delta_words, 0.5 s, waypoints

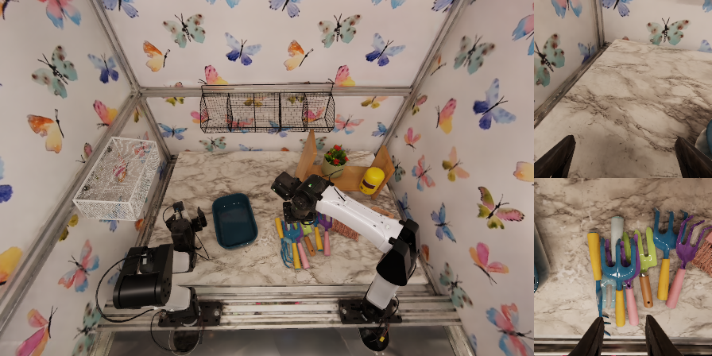R 109 706 380, 3 96 26, 100 -5 8, 37. L -318 803 445, -27 31 91, 96 -2 29, 93. Camera 902, 0 79 62, 100 0 0

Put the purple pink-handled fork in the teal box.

R right 59 down 39 away 4 tipaway 6 cw 5 tipleft 2 close 1 L left 64 up 2 near 15 ccw 11
